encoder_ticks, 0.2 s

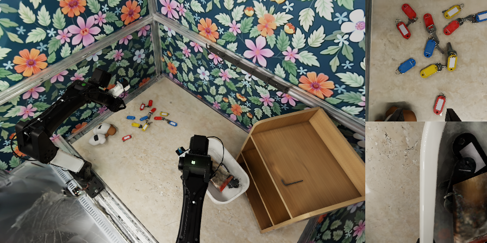R joints 34 97 106 -88 6 -42, 288 -135 248, 20 0 -98, 95 -25 20, 5. L joints 17 79 74 -56 9 15, 327 381 213, 50 0 -87, 0 -100 0, 35. Camera 60 -259 1010, 41 37 -83, 67 -74 0
2436,3153,3259,1044,2122,1569,5,2245,2942,2885,1412,2152,2220,35

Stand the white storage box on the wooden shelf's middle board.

2406,3112,3232,1061,2154,1621,0,2245,2942,2885,1412,2152,2220,35
